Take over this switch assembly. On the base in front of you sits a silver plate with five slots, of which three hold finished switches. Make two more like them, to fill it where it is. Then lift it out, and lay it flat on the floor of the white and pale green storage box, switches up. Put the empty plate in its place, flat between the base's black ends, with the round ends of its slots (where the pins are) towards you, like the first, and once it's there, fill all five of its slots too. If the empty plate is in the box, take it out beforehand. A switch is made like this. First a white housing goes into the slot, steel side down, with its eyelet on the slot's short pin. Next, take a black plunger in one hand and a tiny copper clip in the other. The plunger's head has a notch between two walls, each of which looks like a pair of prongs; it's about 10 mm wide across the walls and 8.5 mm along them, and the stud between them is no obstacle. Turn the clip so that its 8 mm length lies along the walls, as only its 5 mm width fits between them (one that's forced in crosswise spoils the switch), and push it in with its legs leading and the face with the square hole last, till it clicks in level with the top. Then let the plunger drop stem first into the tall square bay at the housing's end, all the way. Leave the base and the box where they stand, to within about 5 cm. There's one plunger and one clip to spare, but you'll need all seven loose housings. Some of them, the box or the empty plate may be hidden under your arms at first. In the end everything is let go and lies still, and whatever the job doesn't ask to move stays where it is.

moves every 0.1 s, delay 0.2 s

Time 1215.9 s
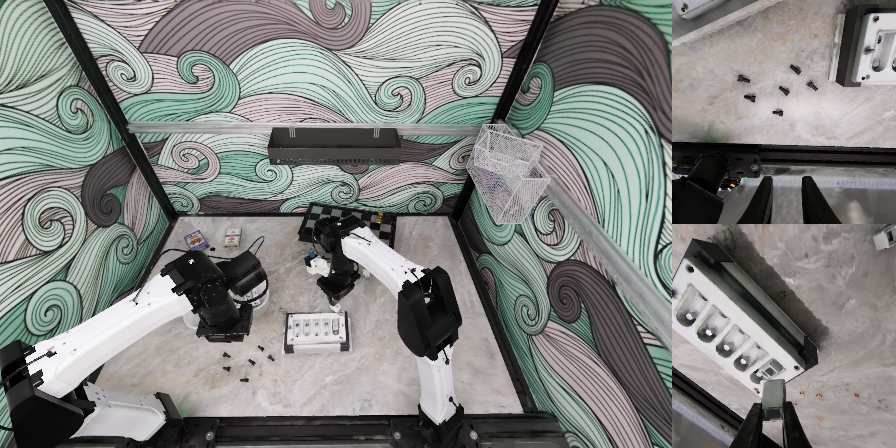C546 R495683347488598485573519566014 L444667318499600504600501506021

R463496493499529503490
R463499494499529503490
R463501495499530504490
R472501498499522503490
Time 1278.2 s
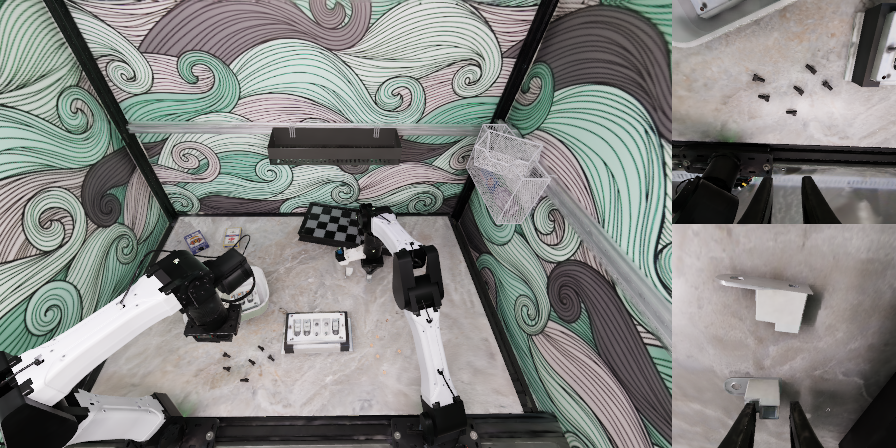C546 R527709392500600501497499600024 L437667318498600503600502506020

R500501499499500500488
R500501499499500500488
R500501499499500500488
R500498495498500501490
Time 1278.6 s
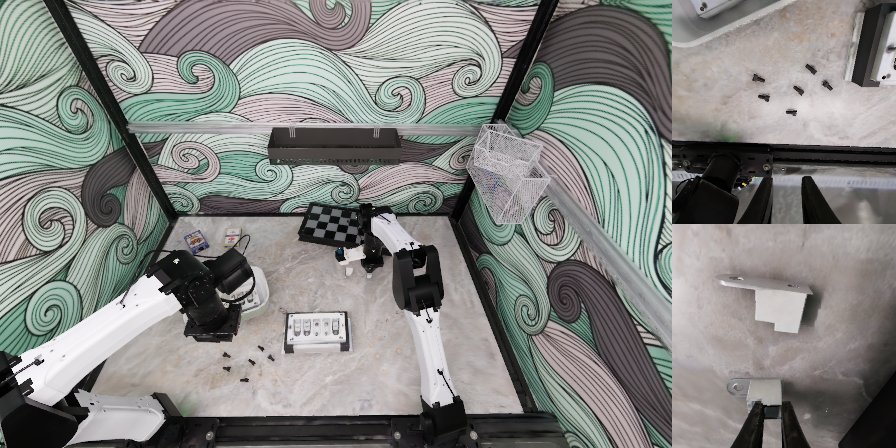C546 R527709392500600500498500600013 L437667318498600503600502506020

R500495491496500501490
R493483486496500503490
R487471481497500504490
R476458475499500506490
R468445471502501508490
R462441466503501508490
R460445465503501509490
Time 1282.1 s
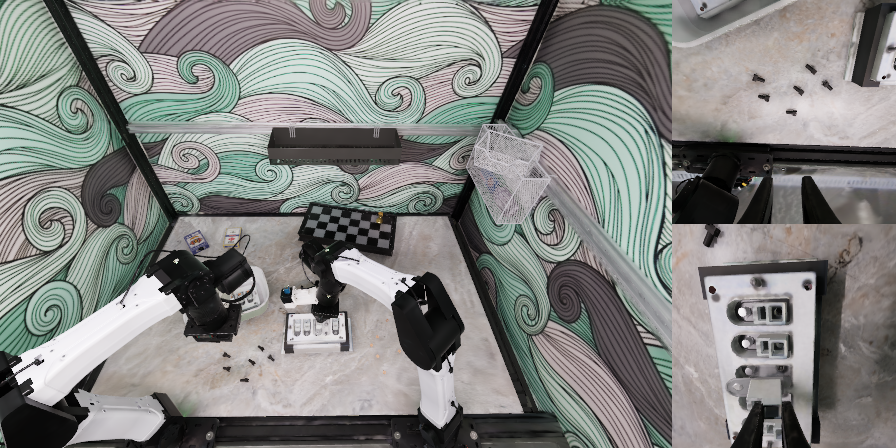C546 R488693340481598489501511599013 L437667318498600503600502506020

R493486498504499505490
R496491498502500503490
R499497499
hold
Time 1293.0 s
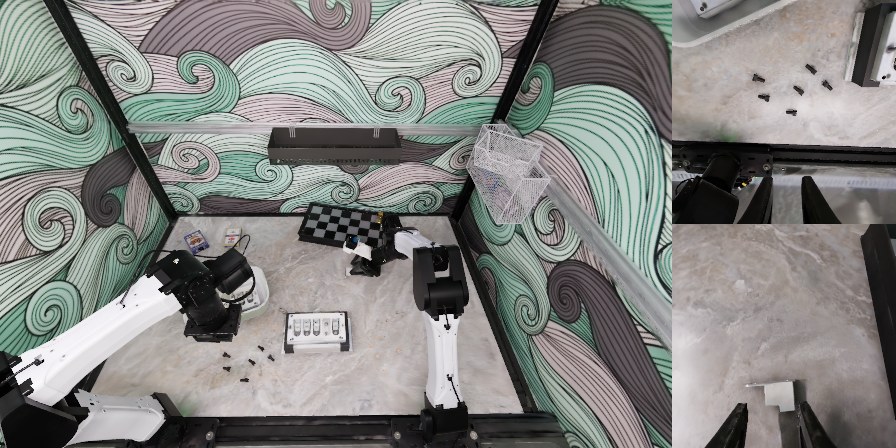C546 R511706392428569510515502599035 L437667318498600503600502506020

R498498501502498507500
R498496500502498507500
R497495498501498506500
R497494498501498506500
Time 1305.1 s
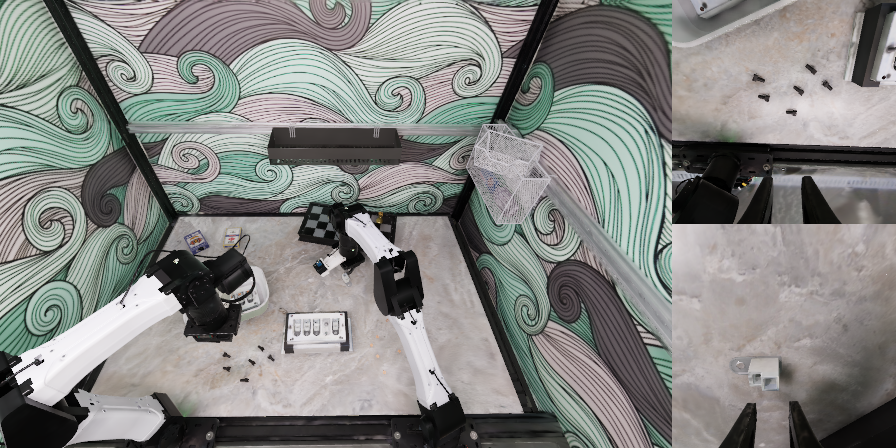C546 R509705388500600500450500586023 L437667318498600503600502506020

R493504496500495500500
R493503499502497501500
R493503500502498501500
R493504500
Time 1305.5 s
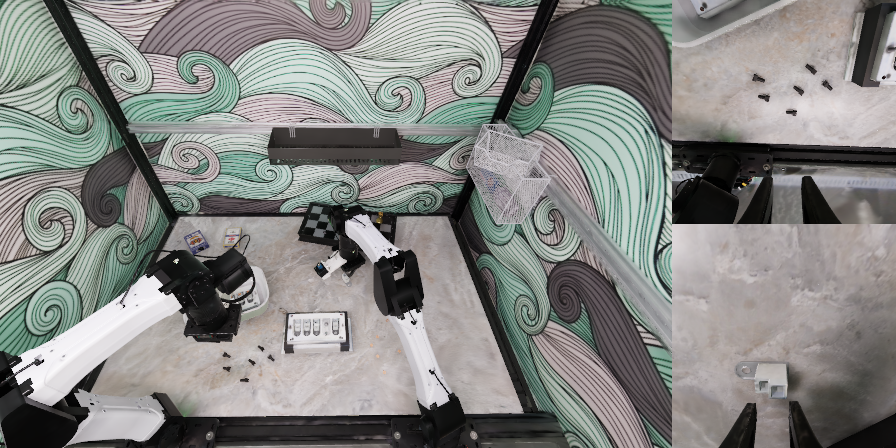C546 R509707388501600498448502585023 L437667318498600503600502506020

R492502501503498501500
R493503500502498501500
R493503500
R493503500
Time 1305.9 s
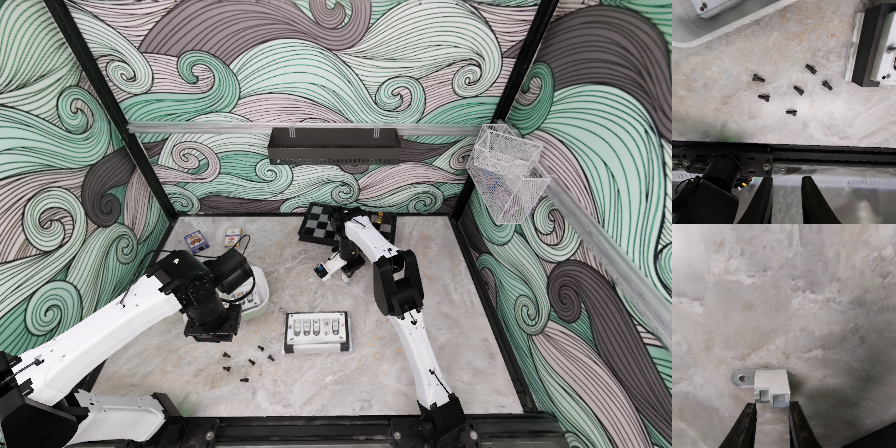C546 R509708388501600499448501585023 L437667318498600503600502506020

R493503499
R493503499
R493503499
R494503499
R495502497
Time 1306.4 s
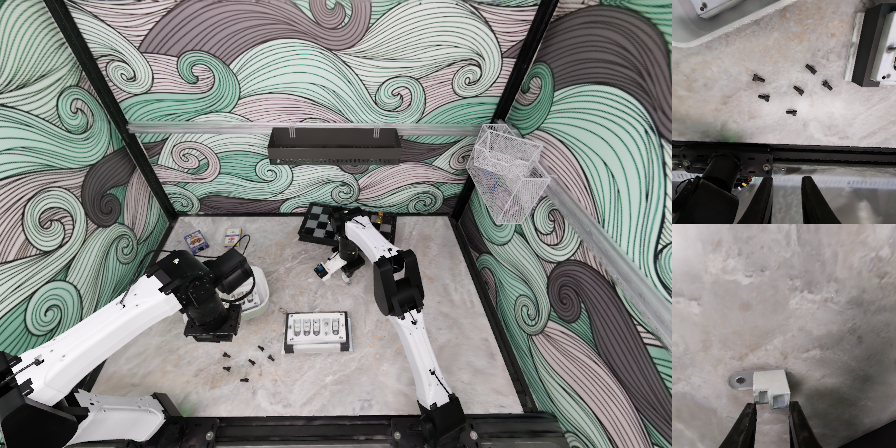C546 R509708388500600500447500585023 L437667318498600503600502506020

R495502497
R496502497
R496502497
hold
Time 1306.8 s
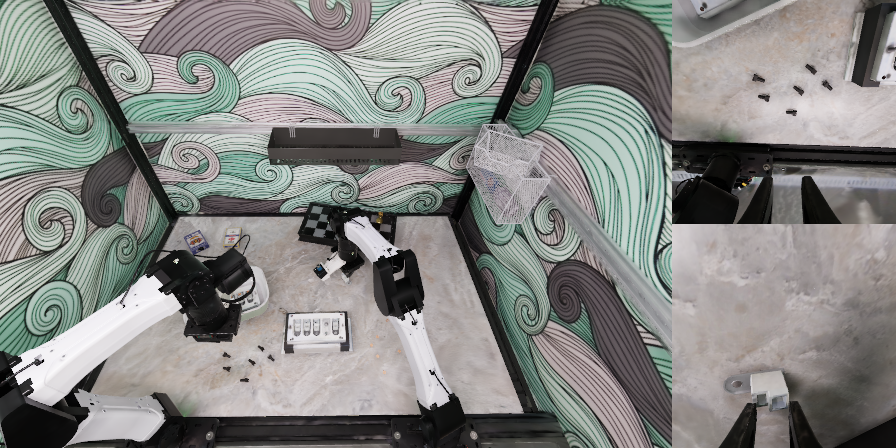C546 R507709387500600500446500584023 L437667318498600503600502506020

R503497503
R504497504
R504497504
R503497503
R502498502
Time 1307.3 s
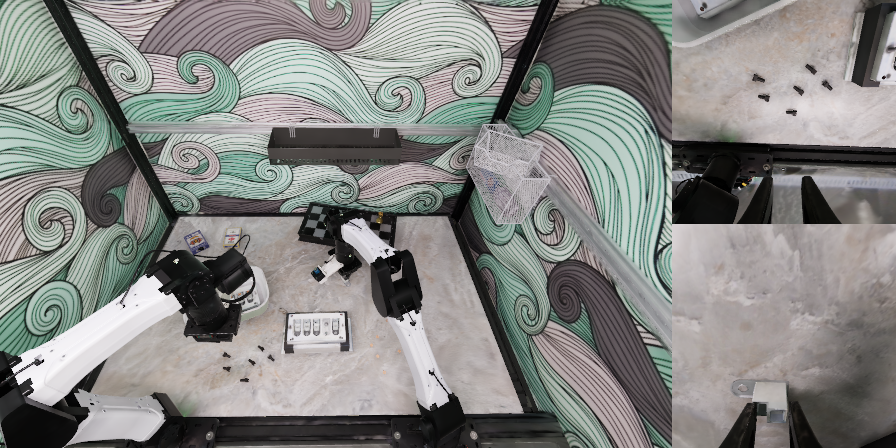C546 R506710386500600499445500584023 L437667318498600503600502506020

R503499501
R503499501
R503499501
R503499501
R503500500
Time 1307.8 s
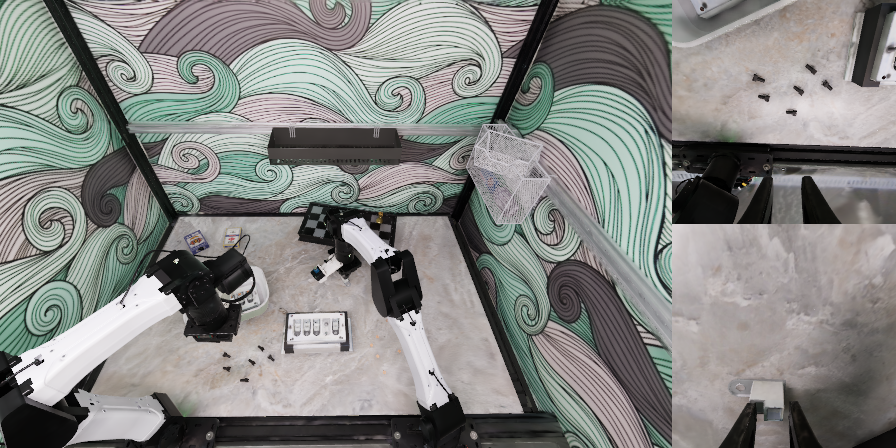C546 R506709387499600500445500584023 L437667318498600503600502506020

R502501500
hold
hold
hold
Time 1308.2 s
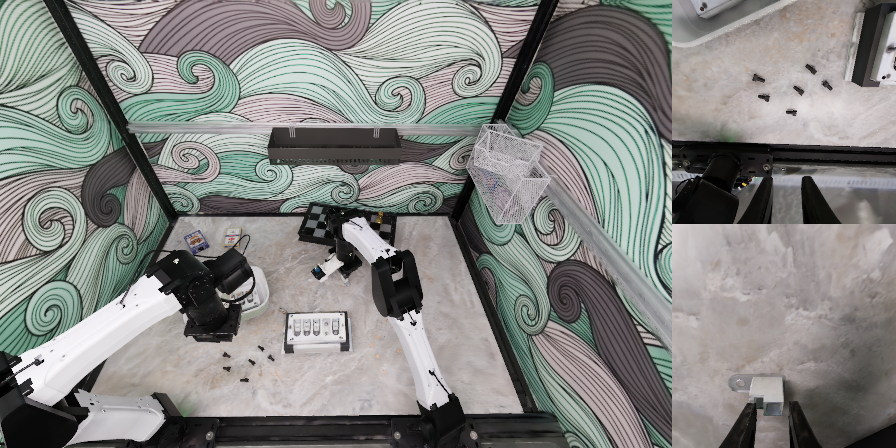C546 R507709387499600500446500584023 L437667318498600503600502506020

hold
hold
hold
hold
R500501500
R500502500
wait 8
R500502499
hold
hold
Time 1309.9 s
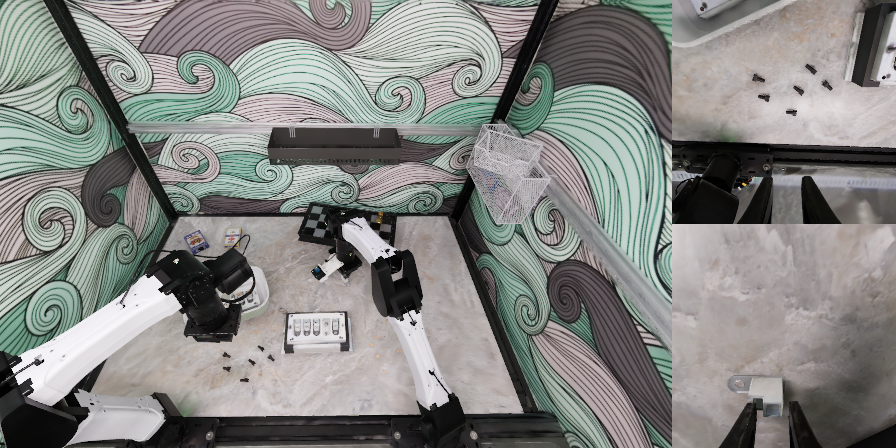C546 R507709387500600500446500584023 L437667318498600503600502506020

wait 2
R500498500
R500497500
R500497500
R500497500
R500497500
R500497500
R500497500
R500497500
R500497500
R499498501
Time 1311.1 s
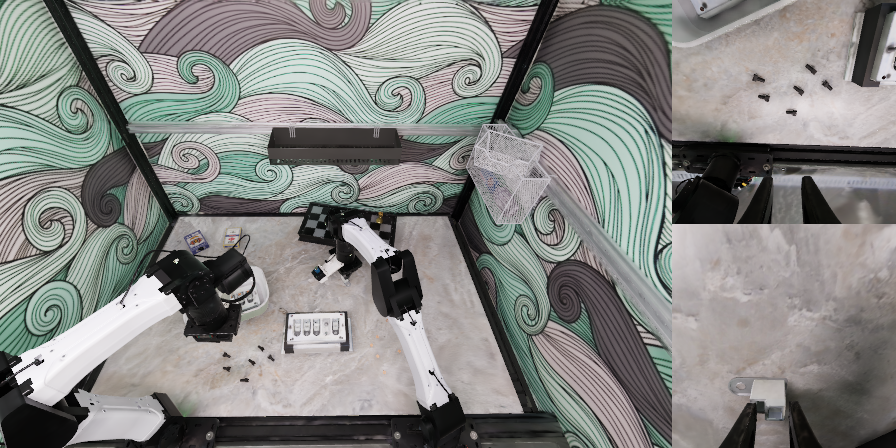C546 R507710387500600499446500584023 L437667318498600503600502506020

R499498501
R499498501
hold
hold
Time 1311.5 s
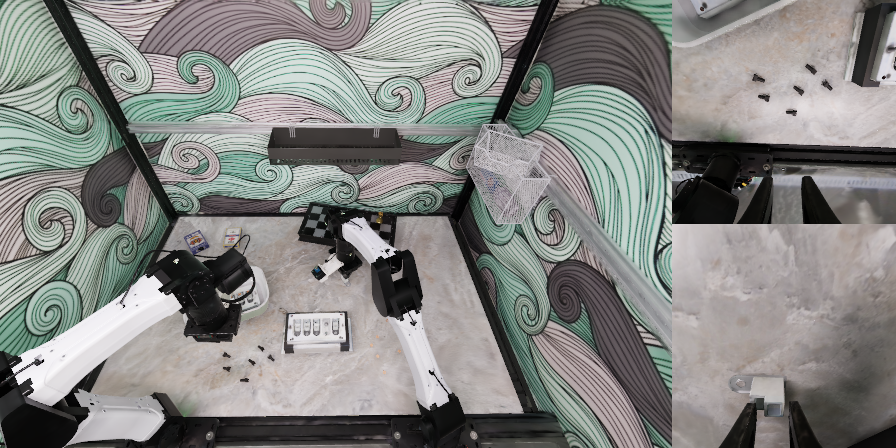C546 R507709387500600500446500584023 L437667318498600503600502506020

hold
R500501500
hold
hold
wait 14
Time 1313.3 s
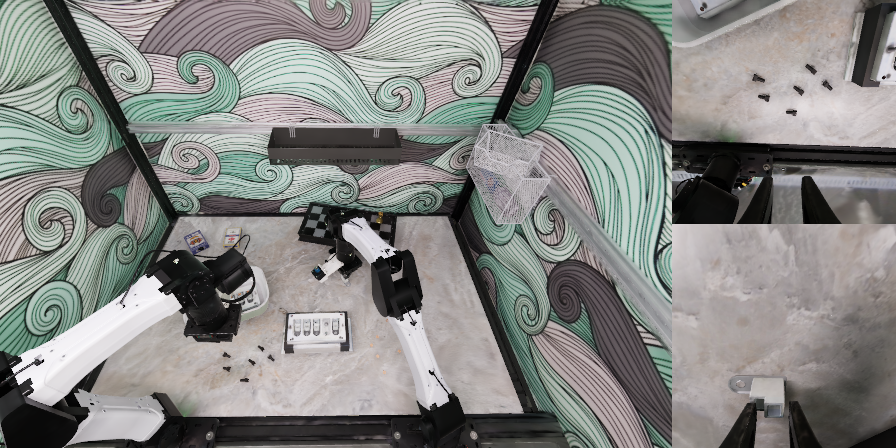C546 R507709387500600500446500584023 L437667318498600503600502506020

R500500500500500500477
R500500500500500500477
R500500500500500500488
R500500500500500500488
R500500500500500500488
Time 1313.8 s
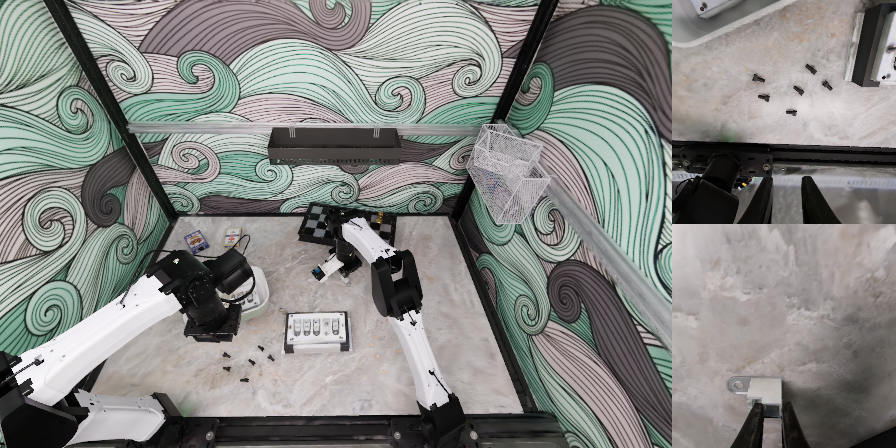C546 R507709387500600500446500584013 L437667318498600503600502506020

R501498495498500500490
R502495490495500500490
R499482486495504502490
R495469483495507504490
R488453480497512507490
R483438477500516510490
R479431468501519512490
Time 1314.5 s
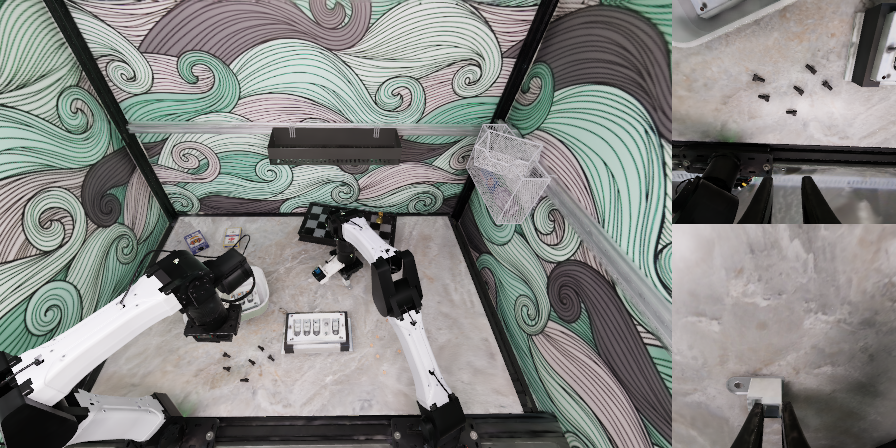C546 R507707383500600494450506586013 L437667318498600503600502506020

R474432459501519513490
R473447453499518512490
R473462454498517511490
R477474463498515510490
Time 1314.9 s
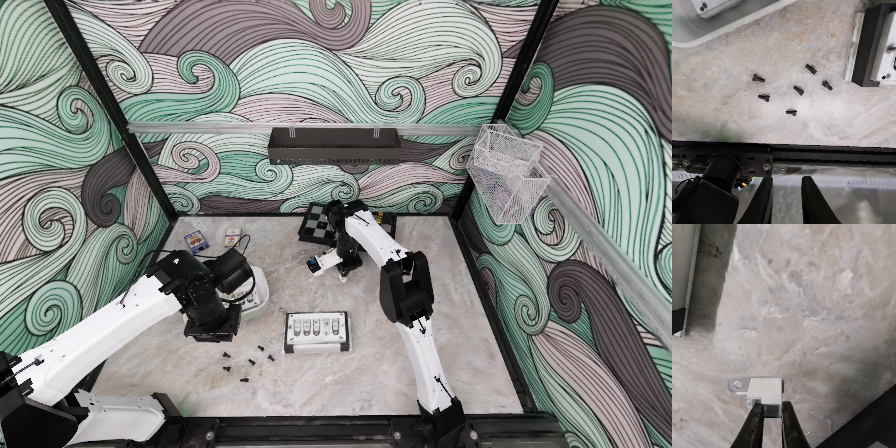C546 R502688371491599496466501594013 L437667318498600503600502506020

R480480465498514508490
R483481464498514507490
R485482459497514506490
R486482470499511506490
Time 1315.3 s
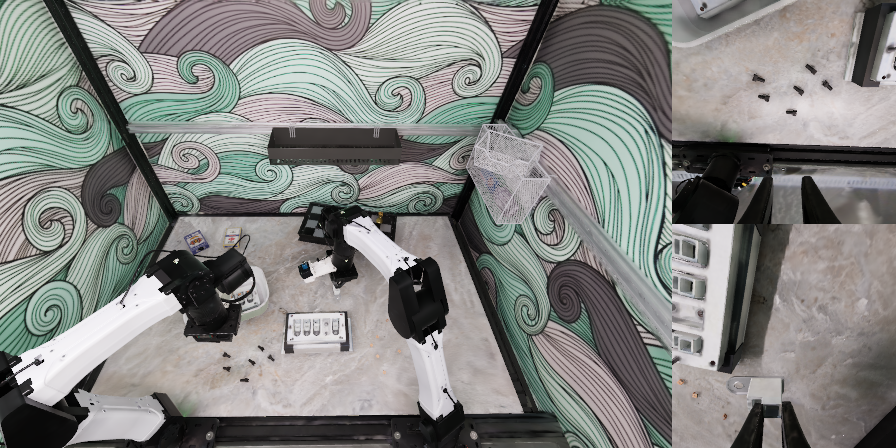C546 R499686360488599492477505597013 L437667318498600503600502506020

R484487474500511508490
R483493476500511508490
R483496474500511508490
R481494478501509509490
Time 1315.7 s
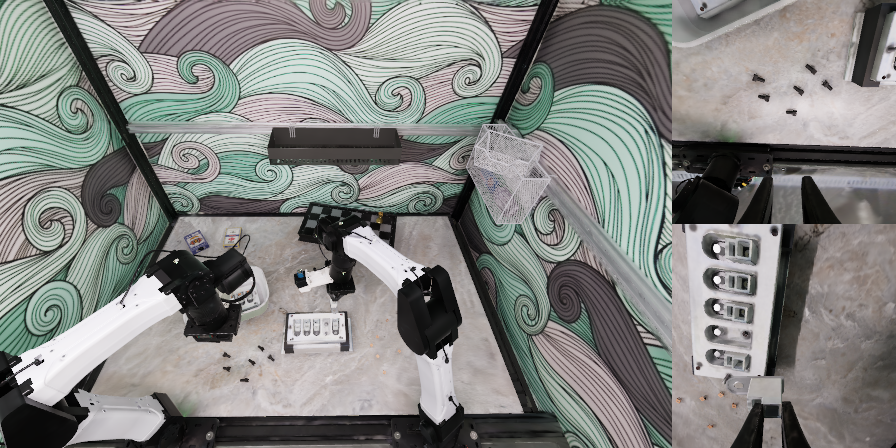C546 R497686347486599490488508599013 L437667318498600503600502506020

R483490487502508509490
R485493493502507509490
R486495496502506508490
R488498495502505507490
